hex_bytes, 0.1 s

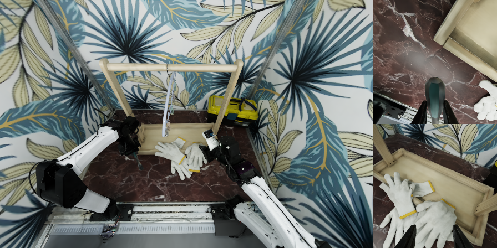R 105 570 313, -45 54 71, 83 -4 56, 45. L -287 661 306, -1 100 -3, 82 2 56, 20. Camera 796, 1 78 62, 100 -2 0

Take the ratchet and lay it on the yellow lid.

81469A8388B08077617EE71C80A80A8157BF6E2FFF
